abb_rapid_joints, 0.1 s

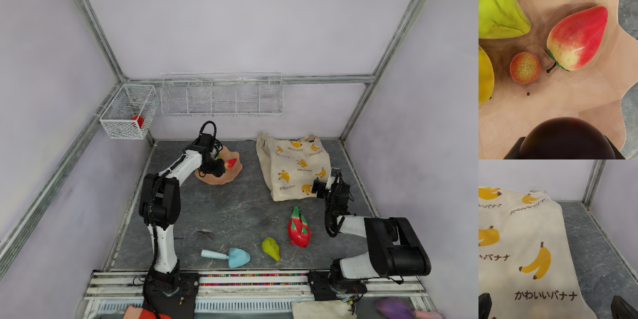R joints 0 83 20 45 15 -1, 376 -350 118, 91 -27 -31, -25 -96 11, 96. L joints -15 115 93 -44 9 -5, 454 152 103, 33 -27 -91, -24 -95 19, 52. Camera -121 49 882, 64 0 -77, -1 -100 -1
T_ROB_R: MoveAbsJ [-0.3,83.2,19.8,44.8,15.3,-1.2], vmax, fine, tool0;
T_ROB_R: g_MoveTo 96.2;
T_ROB_L: MoveAbsJ [-15.4,114.9,92.8,-44.2,9.4,-4.9], vmax, fine, tool0;
T_ROB_L: g_MoveTo 52.1;

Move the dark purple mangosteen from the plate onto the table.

T_ROB_L: MoveAbsJ [-16.6,100.1,79.9,-39.4,6.8,-3.4], vmax, fine, tool0;
T_ROB_L: g_MoveTo 49.0;
